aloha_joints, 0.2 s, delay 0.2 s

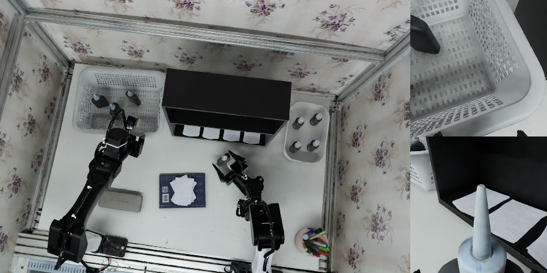R joints 13 125 37 79 -35 -5, 406 -96 62, 63 76 -12, 77 -64 0, 77. L joints -8 89 62 -20 4 2, 419 238 147, 67 -14 -73, -19 -98 2, 52. Camera 157 -62 1481, 22 4 -97, 20 -98 1
[-0.132, 1.557, 1.081, -0.341, 0.063, 0.027, 0.55, 0.229, 2.185, 0.643, 1.374, -0.618, -0.080, 0.81]

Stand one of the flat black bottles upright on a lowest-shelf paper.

[0.051, 1.637, 1.153, -0.346, 0.144, 0.099, 0.55, 0.229, 2.184, 0.644, 1.361, -0.617, -0.082, 0.82]
